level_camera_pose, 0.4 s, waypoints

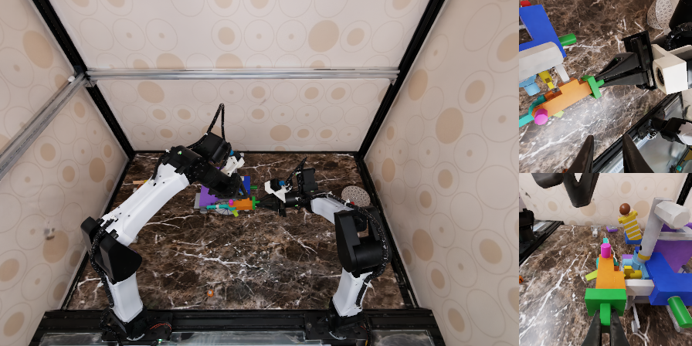R 5 728 461, -97 23 -1, -2 -4 100, 8. L -54 633 429, 57 82 9, 79 -51 -34, 27. Camera 888, 1 77 64, 100 -1 0
R501682365403523499498496600008 L487658357557582509579449466027

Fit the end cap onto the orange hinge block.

R500682364402518497496495600002
